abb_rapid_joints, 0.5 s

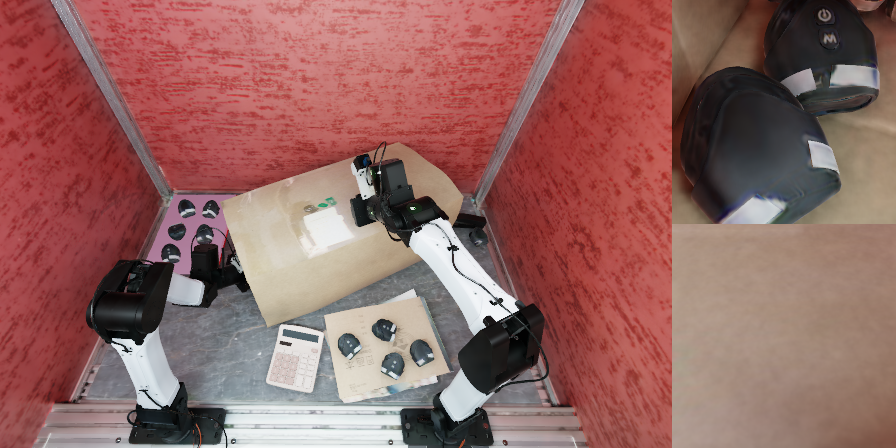R joints 25 94 95 -39 -1 0, 428 -107 295, 71 33 -62, 42 -91 -1, 0. L joints -3 110 41 35 39 22, 411 172 36, 59 -67 -45, -74 -67 2, 36. Camera -122 -45 878, 64 -1 -77, 0 -100 1
T_ROB_R: MoveAbsJ [24.8,94.1,95.4,-39.0,-0.8,0.4], vmax, fine, tool0;
T_ROB_R: g_MoveTo 0.0;
T_ROB_L: MoveAbsJ [-3.3,110.2,40.5,34.7,39.0,22.3], vmax, fine, tool0;
T_ROB_L: g_MoveTo 35.9;

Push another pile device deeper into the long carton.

T_ROB_R: MoveAbsJ [24.9,95.2,95.8,-41.2,-0.7,0.3], vmax, fine, tool0;
T_ROB_L: MoveAbsJ [-2.8,113.0,40.2,39.5,34.7,19.2], vmax, fine, tool0;
T_ROB_L: g_MoveTo 35.3;
